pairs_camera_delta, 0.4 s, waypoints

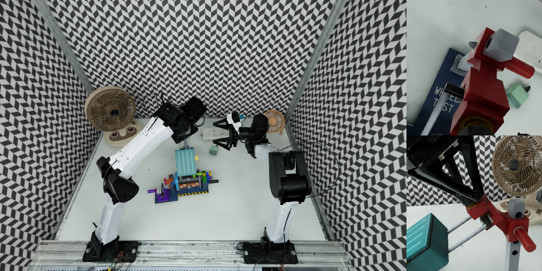R 54 -11 807, -100 -3 4, 5 -77 64, 92. L -83 -13 790, -8 10 99, 83 -54 12, 43. Camera 871, -1 -64 -77

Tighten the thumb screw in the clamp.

R: position x=+0 y=+0 z=+0 rotation rx=-0.1 ry=+0.0 rz=-0.1 grip=+1 | L: position x=+1 y=-1 z=+1 rotation rx=+0.3 ry=-0.1 rz=+0.2 grip=+1
